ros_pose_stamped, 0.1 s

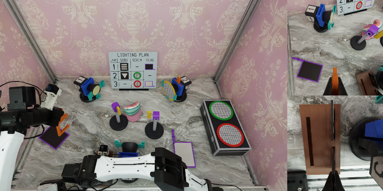R 76 120 86, 26 -1 -97, -5 -100 0, 3. L 268 293 282, 62 -18 -76, -27 -96 0, 8. Camera -127 -39 879, 63 -1 -77, -1 -100 1
right_pose: {position: {x: 0.0755, y: 0.1200, z: 0.0860}, orientation: {x: 0.991, y: -0.026, z: 0.130, w: 0.002}}
right_gripper: {position: 0.0029}
left_pose: {position: {x: 0.2679, y: 0.2928, z: 0.2824}, orientation: {x: 0.930, y: -0.127, z: 0.342, w: 0.048}}
left_gripper: {position: 0.0077}

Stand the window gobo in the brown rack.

right_pose: {position: {x: 0.0756, y: 0.1213, z: 0.0782}, orientation: {x: 0.991, y: -0.027, z: 0.130, w: 0.002}}
right_gripper: {position: 0.0000}
left_pose: {position: {x: 0.2680, y: 0.2928, z: 0.2825}, orientation: {x: 0.930, y: -0.126, z: 0.342, w: 0.048}}
left_gripper: {position: 0.0000}
